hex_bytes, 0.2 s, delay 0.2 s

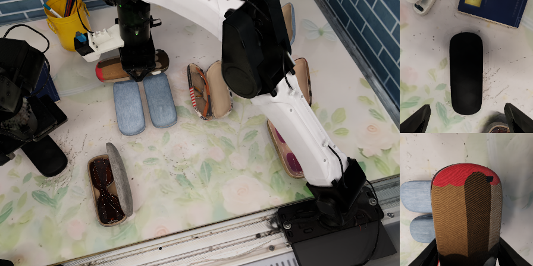R -147 577 521, -15 99 5, -24 -9 97, 64. L -339 595 345, -23 94 23, 71 0 70, 89. Camera 694, -1 86 51, 100 1 0

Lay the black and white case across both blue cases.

7F77FC8048037F77FF7EF800800800800800800007
